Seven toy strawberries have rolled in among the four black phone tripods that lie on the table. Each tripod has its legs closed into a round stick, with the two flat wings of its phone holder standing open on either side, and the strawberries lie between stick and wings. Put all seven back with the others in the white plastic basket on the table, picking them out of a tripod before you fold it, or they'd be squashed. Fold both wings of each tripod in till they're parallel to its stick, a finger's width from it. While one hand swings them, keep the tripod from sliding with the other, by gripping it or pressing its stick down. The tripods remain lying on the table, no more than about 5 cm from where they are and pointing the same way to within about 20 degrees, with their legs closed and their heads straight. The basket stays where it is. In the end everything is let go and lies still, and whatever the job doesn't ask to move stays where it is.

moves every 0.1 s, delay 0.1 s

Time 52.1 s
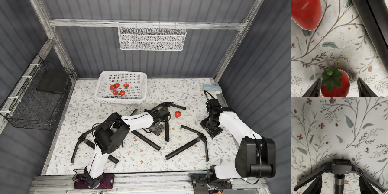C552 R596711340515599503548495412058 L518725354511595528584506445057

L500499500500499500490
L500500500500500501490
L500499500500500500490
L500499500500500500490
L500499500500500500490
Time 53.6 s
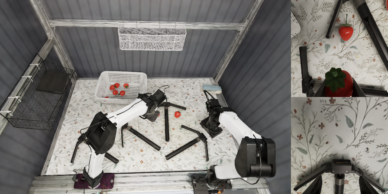C552 R596711340515599503548495412058 L507696369507593536583515447034

L462450559513505506500
L462466565513504506500
L461480569513504507500
L461496571514504507500
L463503574515504505500
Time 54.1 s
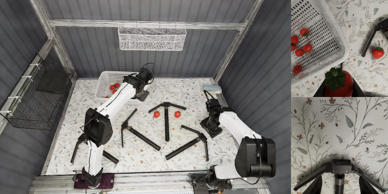C552 R596711340515599503548495412058 L493683393504587549583525449034

L466511574516503504500
L468515574517503503500
L473517567516502503500
L477516561515502502500
L486519551513502501500
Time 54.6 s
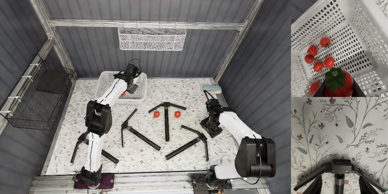C552 R596711340515599503548495412058 L476696417498582557581534453034

L492520543512502500500
L499523533510502499500
L503527525508502499500
L504530518505501499500
L503532515504501499500
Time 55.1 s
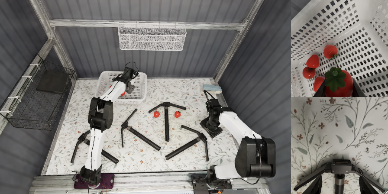C552 R596711340515599503548495412058 L472711429497578562580538455034

L502527513503501499500
L501521511503501499500
L501514510503501499500
L501510508503501500500
L501506506
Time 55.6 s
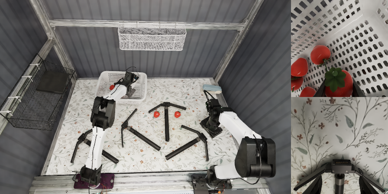C552 R596711340515599503548495412058 L471720430497579561580538455034

L501504505
L502502505
L502501505
L502502504
L502501504
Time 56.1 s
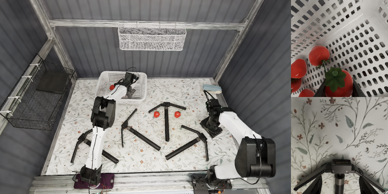C552 R596711340515599503548495412058 L471721431497578562580539455034

L501502503
L501501502
hold
hold
hold
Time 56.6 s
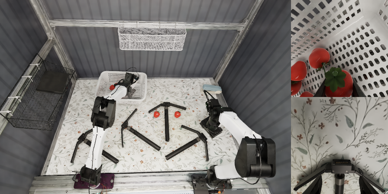C552 R596711340515599503548495412058 L472721432498577563580539455034

hold
hold
L500500500500500500524
L500500500500500500524
L499491490496498499515
L497481481493497499500
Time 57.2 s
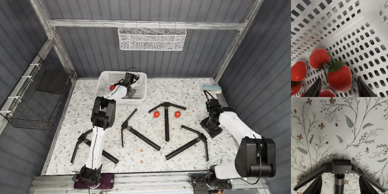C552 R596711340515599503548495412058 L472721432498577563580539455057

L498459472492495498500
L499433467493493497500
L511410464497490494500
L521396464501488491500
L537404458502487489500
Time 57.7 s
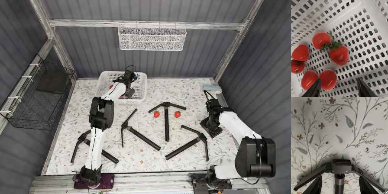C552 R596711340515599503548495412058 L470712422495584554584533456058

L547420450501486489500
L551441444498485489500
L551453442497483489500
L550462442496481489500
L550465443496480489500
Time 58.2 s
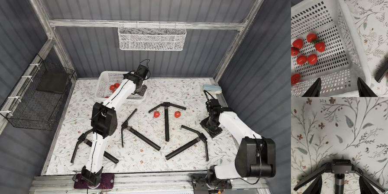C552 R596711340515599503548495412058 L496690404500586551592519467058

L549480446494479490500
L548497450492479491500
L538527457488480496500
L530553464484481500500
L520557471484484503500
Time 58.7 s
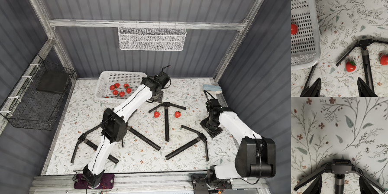C552 R596711340515599503548495412058 L517690387502589545598507481058

L516548475486486502500
L512528482491490501500
L510514487495493500500
L508502490498496500500
L504497491499497500500
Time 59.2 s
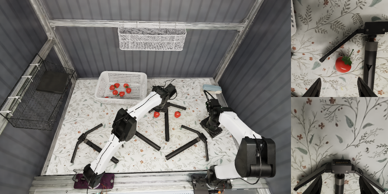C552 R596711340515599503548495412058 L524710381495595531599508493058

L502494493
L500493494
L500493494
L500493494
L500493495
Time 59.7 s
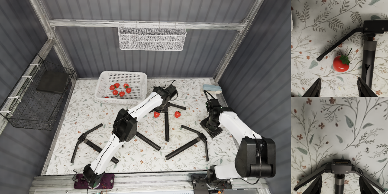C552 R596711340515599503548495412058 L525709381495595531600507494058

L500496496
L498498497
L498498499
L499498501
L499498501
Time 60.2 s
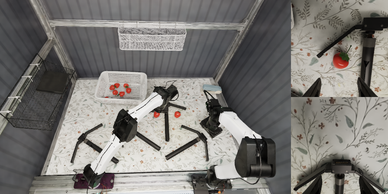C552 R596711340515599503548495412058 L525709379494595530600508495058

L500498501
L500498501
L500499501
L500498501
L500499501
L500498501
L500498501
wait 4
L503511506502500499500
L506522511503501497500
L504533510
L502536508501501499500
L502528507
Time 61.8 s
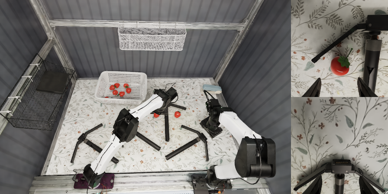C552 R596711340515599503548495412058 L525718380493595530599509495058

L502523507501501499500
L498523503
L496521501498501502500
L494519500497501502500
L495514501
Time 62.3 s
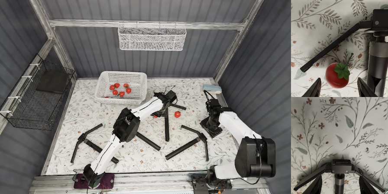C552 R596711340515599503548495412058 L526721381495595532600507495058

L495514501
L495514501
L495514500
L495514500
L496512499
L498508498
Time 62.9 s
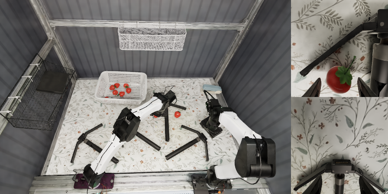C552 R596711340515599503548495412058 L525723382494595531599508494058

L500504498
L502500498
L501500498
hold
hold
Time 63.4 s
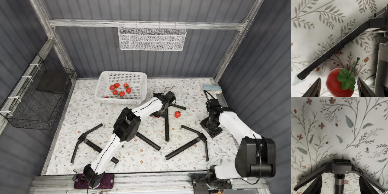C552 R596711340515599503548495412058 L524725381493595530599509494058

L501498500
L501497500
L501497500
L501497500
L501497500
L501497500
L501497500
L501497500
L501498500
L501498500
L501497501
L501498501
L501497501501500500495
L501497501501499500495
L501497502501499500490
L500497502501499500490
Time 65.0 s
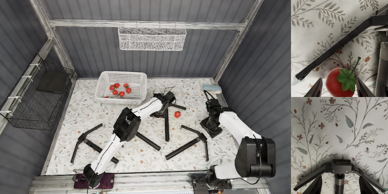C552 R596711340515599503548495412058 L524725381494595529599509493052

L500499502501499500490
L499501500500499500490
L499501500500500501490
L499501500500500501490
L496488495499502502490
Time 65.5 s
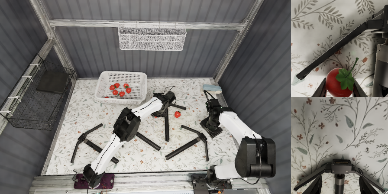C552 R596711340515599503548495412058 L525725381494595530600508494036

L494476491499504503490
L495452490501508502490
L497430492503512500495
L497410507509517496495
L494402519514522494495
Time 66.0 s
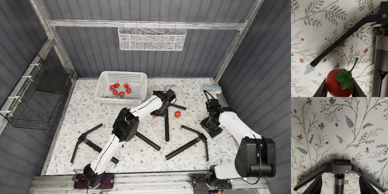C552 R596711340515599503548495412058 L523716380493595529599510489035

L483413533517525494505
L473427544518526495500
L464443555518526497500
L464452560520527497500
L466466561520529498500
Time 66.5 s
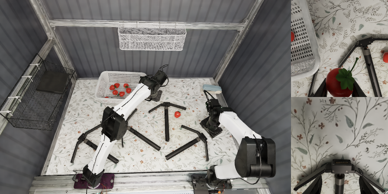C552 R596711340515599503548495412058 L511687397510587548593509464035

L468474562520530499500
L468490561519529501500
L468504561517528502500
L471522557514526503500
L474538555510524504500
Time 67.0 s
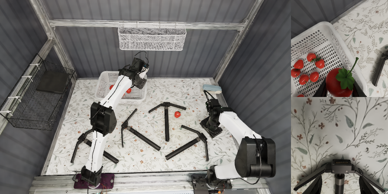C552 R596711340515599503548495412058 L491684420521578559581519445035

L481545548508520504500
L487540543508516502500
L497534534507512500500
L505530530507509498500
L510531524506507497500
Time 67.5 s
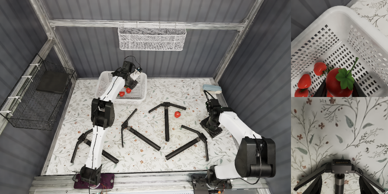C552 R596711340515599503548495412058 L482704433524579556572524435035

L511535518504505497500
L510534515503504497500
L509534513502504498500
L509532510501504498500
L509529509500504498500
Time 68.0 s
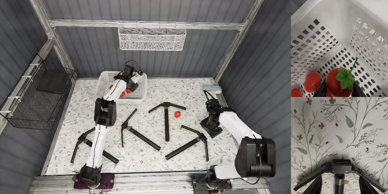C552 R596711340515599503548495412058 L483715436525579556572524434035

L509519509502504498500
L509510509503504497500
L508504507503504497500
L508502507504504497500
L508502507503504497500
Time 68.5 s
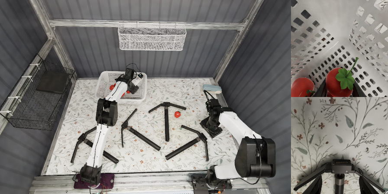C552 R596711340515599503548495412058 L483722437524580554571523434035

L508503506503504497500
L508503505503504497500
L507504504502504497500
L506505503502503498500
L504506501
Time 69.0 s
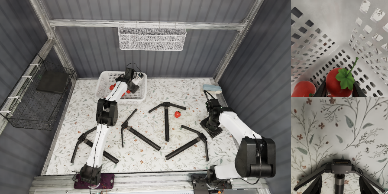C552 R596711340515599503548495412058 L484721438526579556571524433035

L502506500
L501505499
L500505498
L499504498
L499502499
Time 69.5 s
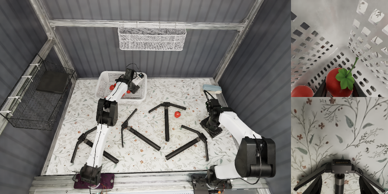C552 R596711340515599503548495412058 L485722439528578556570524432035

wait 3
L499498500
L500498500
hold
L500498500
L499498500
L499498500
L499498500
hold
hold
L500498500500500500524
L500498500500500500524
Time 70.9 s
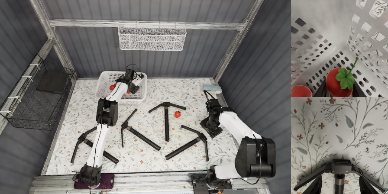C552 R596711340515599503548495412058 L485723439528578556570523432040

L499483499501501499514
L499468498503501499500
L499443494506501497500
L498417492509501496500
L507397486511501495500
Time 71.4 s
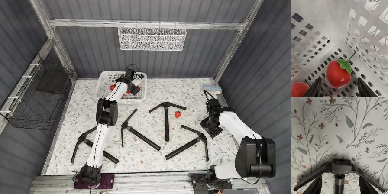C552 R596711340515599503548495412058 L484719436528579554570522432058

L516390482512502494500
L531408470508503494500
L545430459503503494500
L560461450498504496500
L566480446495504497500
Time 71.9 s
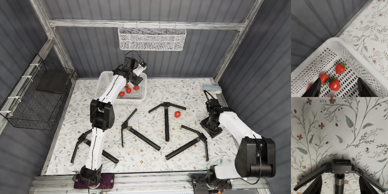C552 R596711340515599503548495412058 L493686430534570563569527433058

L563497446493503498500
L558504448493501499500
L553511450493500500500
L552513452494500500500
L552516453494501500500
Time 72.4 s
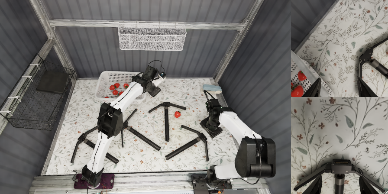C552 R596711340515599503548495412058 L521691407540576551562519424058

L552519454494501499500
L551526455493501500500
L550536456491501501500
L545541462491501502500
L540539468492501503500
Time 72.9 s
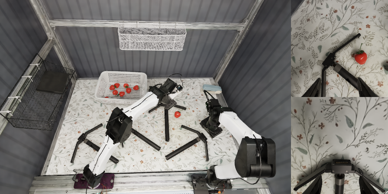C552 R596711340515599503548495412058 L544699387543581541556512418058

L530525478495500502500
L524512485498500500500
L512503494
L505501499
hold
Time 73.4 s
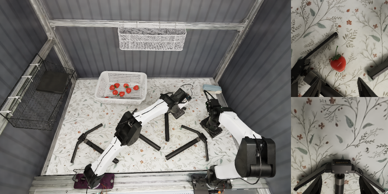C552 R596711340515599503548495412058 L555708378543584534552508415058

L500502502
L500502502
L500502502
L500502502
hold
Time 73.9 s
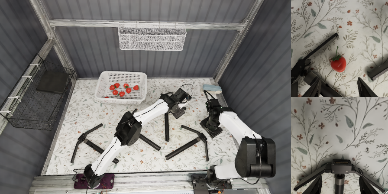C552 R596711340515599503548495412058 L555708378543584535553508416058

hold
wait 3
L504510504501500499500
L509522508
L511532510
L511537510
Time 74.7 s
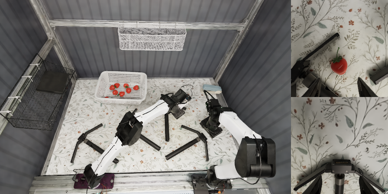C552 R596711340515599503548495412058 L557714379542584535554508416058

L508530508
L508521508
L506512507502500498500
L504512505
L502510503
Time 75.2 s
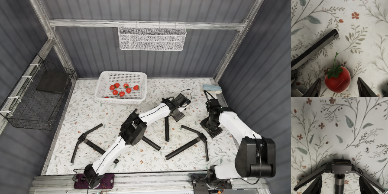C552 R596711340515599503548495412058 L558723381541584535554508416058

L502505503
L502501503
L502500503
L502500503
L501501502
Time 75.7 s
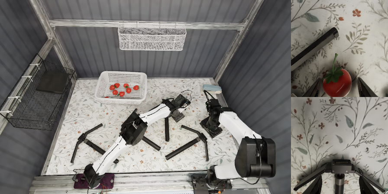C552 R596711340515599503548495412058 L559725381541584535554508416058

hold
L500502500
L499503499
L498503499
L498503499
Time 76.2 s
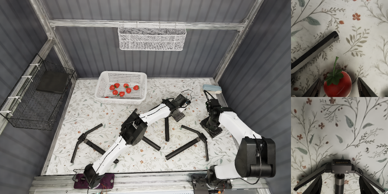C552 R596711340515599503548495412058 L560725382542583536554509416058

L498503499
L499502498
L499502499
L499502499
hold
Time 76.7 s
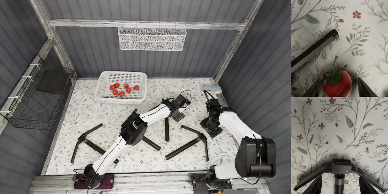C552 R596711340515599503548495412058 L559725381542584536554509416058

hold
L500500500500500500495
L500500500500500500495
L500500500500500500490
L500500500500500500490
L500500500500500500490
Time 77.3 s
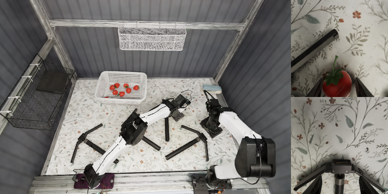C552 R596711340515599503548495412058 L559725381542584535554509416046

L500500500500500500490
L500500500500500500490
L500500500500500500490
L494490495498498501490
L488479490496496502490
